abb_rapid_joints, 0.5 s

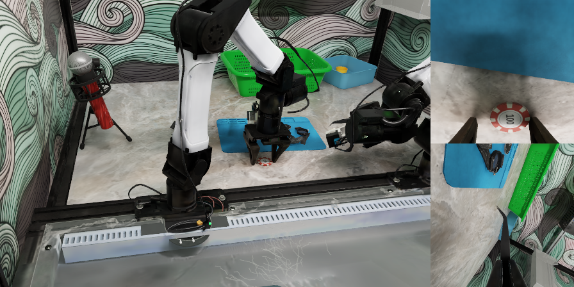R joints 88 68 22 -42 69 -20, 163 -170 95, 94 -1 -35, 34 30 89, 8. L joints -60 96 54 -47 -2 -64, 141 76 16, 3 3 -100, 8 -100 -2, 55. Camera -662 364 557, 84 -17 -51, -18 -98 2
T_ROB_R: MoveAbsJ [88.2,67.8,21.9,-42.2,68.7,-19.7], vmax, fine, tool0;
T_ROB_R: g_MoveTo 8.5;
T_ROB_L: MoveAbsJ [-59.6,96.5,53.7,-47.2,-2.4,-64.2], vmax, fine, tool0;
T_ROB_L: g_MoveTo 55.2;

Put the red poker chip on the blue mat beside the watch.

T_ROB_R: g_MoveTo 0.0;
T_ROB_L: MoveAbsJ [-59.7,97.5,53.4,-45.3,-2.9,-64.6], vmax, fine, tool0;
T_ROB_L: g_MoveTo 50.4;
